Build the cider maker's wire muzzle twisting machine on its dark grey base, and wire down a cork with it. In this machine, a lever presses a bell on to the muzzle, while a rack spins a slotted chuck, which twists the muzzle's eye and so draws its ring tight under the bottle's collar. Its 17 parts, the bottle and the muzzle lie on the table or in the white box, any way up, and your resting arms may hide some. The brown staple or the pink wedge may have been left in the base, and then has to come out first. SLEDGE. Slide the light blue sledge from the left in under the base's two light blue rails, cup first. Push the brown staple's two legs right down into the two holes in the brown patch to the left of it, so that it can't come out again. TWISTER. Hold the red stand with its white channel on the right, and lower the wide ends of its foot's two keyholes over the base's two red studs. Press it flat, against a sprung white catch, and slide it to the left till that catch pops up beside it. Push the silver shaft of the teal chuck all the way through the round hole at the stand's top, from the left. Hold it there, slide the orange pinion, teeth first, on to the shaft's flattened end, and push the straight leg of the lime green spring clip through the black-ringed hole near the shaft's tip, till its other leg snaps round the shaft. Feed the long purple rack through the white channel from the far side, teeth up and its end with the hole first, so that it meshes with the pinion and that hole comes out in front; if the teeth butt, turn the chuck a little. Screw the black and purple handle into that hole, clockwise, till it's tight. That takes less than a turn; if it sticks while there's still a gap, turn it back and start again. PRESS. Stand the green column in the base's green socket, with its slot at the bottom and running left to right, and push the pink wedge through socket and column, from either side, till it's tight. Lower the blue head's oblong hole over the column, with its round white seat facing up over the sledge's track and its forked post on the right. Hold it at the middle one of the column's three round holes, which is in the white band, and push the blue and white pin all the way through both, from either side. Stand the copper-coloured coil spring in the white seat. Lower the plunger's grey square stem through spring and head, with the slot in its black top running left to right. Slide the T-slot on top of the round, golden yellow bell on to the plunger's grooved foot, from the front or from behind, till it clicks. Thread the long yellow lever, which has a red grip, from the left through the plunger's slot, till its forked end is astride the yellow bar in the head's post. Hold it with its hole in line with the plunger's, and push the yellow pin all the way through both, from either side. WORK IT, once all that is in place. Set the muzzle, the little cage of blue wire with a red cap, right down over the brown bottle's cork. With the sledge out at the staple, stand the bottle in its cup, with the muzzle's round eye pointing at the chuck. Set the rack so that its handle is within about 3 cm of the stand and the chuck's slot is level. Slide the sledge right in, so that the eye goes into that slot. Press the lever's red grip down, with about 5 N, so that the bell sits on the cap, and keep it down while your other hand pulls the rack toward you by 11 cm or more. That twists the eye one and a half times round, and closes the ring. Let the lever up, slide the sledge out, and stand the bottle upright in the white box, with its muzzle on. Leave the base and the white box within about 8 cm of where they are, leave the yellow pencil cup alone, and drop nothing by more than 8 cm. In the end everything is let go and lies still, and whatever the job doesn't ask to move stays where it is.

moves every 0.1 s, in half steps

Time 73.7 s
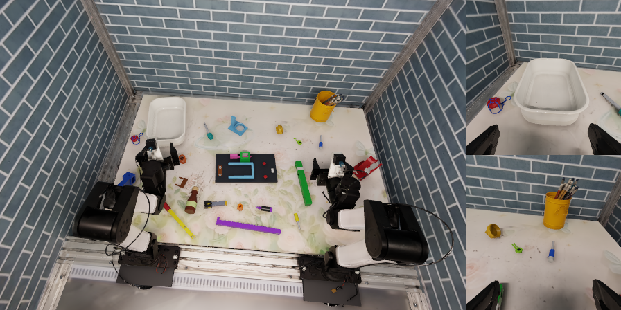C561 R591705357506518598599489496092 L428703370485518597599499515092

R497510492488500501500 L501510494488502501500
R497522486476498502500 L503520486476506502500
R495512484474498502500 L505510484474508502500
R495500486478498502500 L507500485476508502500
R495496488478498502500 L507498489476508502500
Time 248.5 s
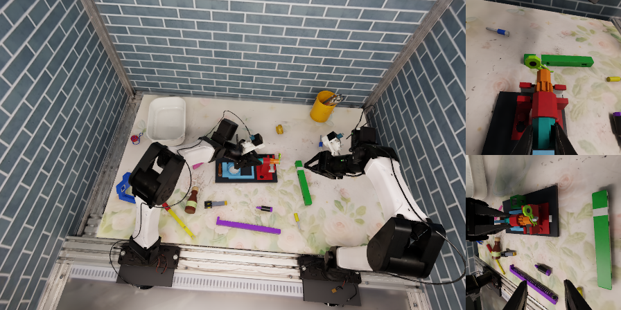C561 R566693340443576532579561498037 L526711358586551494502485401022

R531514491541472466500 L498502502490500499490
R532512493543472464500 L496502502
R530510493543472464500 L498502502
R528510494543472464500
R528508496543472466500 L496502502
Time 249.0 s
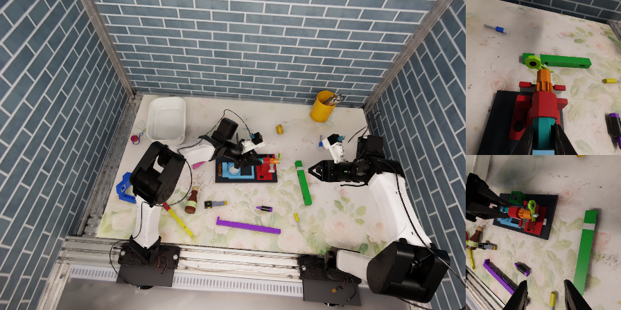C561 R569691337448574542586544527037 L526711358586551493502482402022

R528510496543474466500 L498502502
R528508496541474466500 L498502502
R526508496539474468500
R526508498537478469500
R522512500528482475500
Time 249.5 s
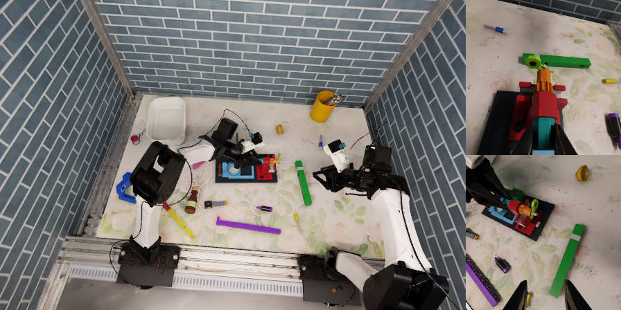C561 R572689335452570553585521549037 L526711358586550493502482402022

R518512498526484478500
R520510500526484480500
R516512501519488484500
R514510501519490486500
R512510501517490486500
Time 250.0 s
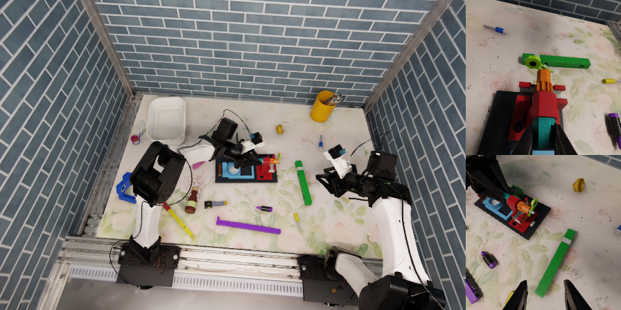C561 R575688334454568558582506557037 L526711358586550492502482402022

R510512501513492491500
R508510503509494493500
R506512505506498495500
R505514506
R506514505
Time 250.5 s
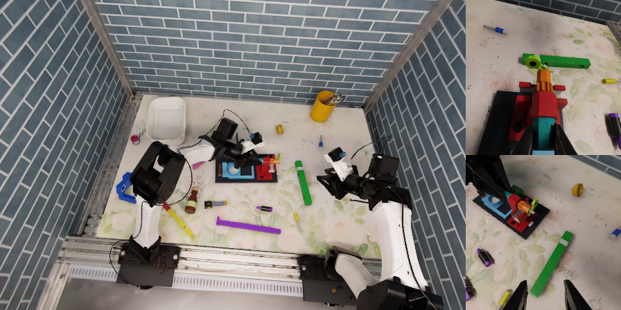C561 R575688334455566560580501560037 L526711358586550492502482402022

R506514505
R505514506
R505510506
R504506504
R504504502
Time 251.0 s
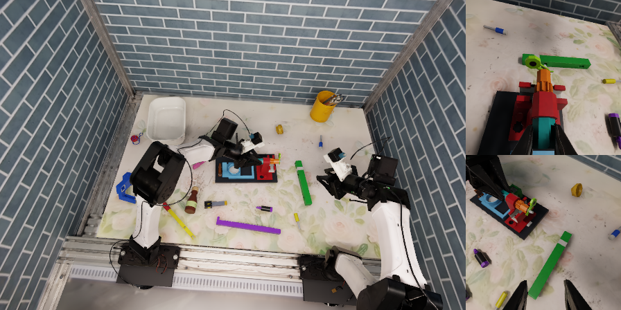C561 R575689334455566561580500560037 L526711358587550492502482402022

R502504500
R502504500
R502504500
hold
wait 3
L498500502
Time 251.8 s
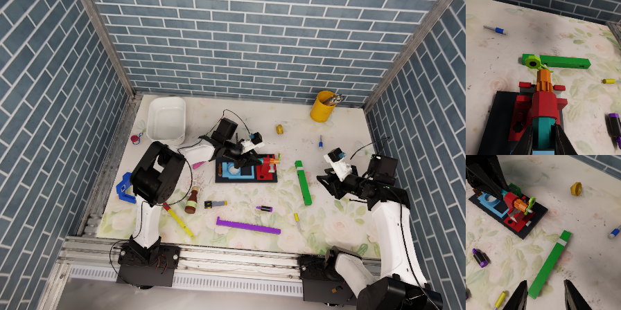C561 R576690334455566560580500560037 L526711358587550492502482402022

L498500504
L500500502500498500514
L500500502500500500506
hold
L497502492494502501500
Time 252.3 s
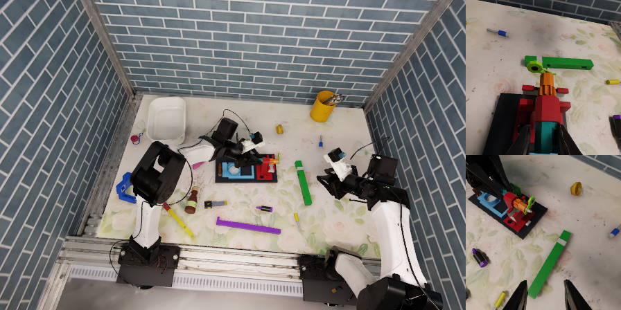C561 R576690334456566560580499560037 L527710359587549494502485401028

L499504492
L499504492
L497502492
L497502494494500503513
L497502494494500503513
L499502494496500502508
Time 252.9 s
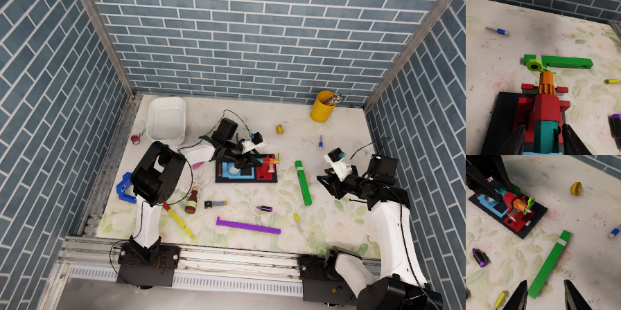C561 R576690334456566560580499560037 L527711359586550494502483401040

L500500496
hold
hold
L500496498
L500496498500502500500
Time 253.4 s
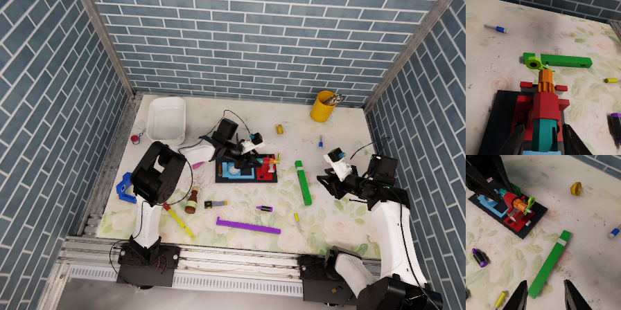C561 R576690334456566560580499560037 L526711358586550493502483402040

L486492495498502500500
L473488492498504500500
L453476490498504502500
L431466492500504504500
L425462466505506514500
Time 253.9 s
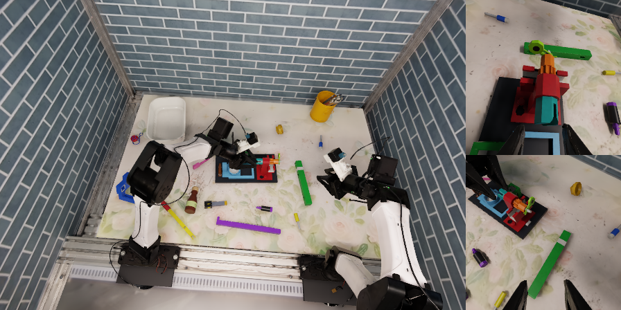C561 R576690334456566560580499560037 L519712358584554492504480402040

L430464438510512523500
L452478432508512523500
L455490426509512529500
L455502418509512535500
L455504418509512535500
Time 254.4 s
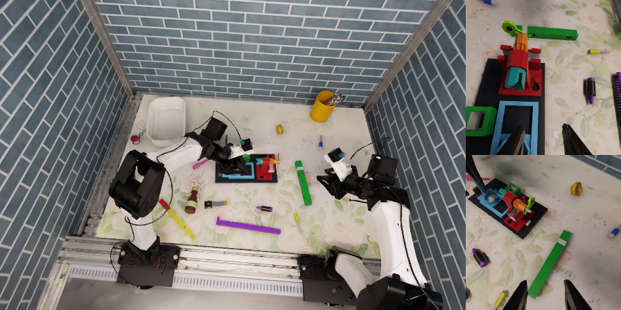C561 R576690334455566560580500560037 L510707347574567491502485401040

L453500416513512537500
L451502416513510537500
L454508428511508533500
L453516426511508533500
L453522426513508535500
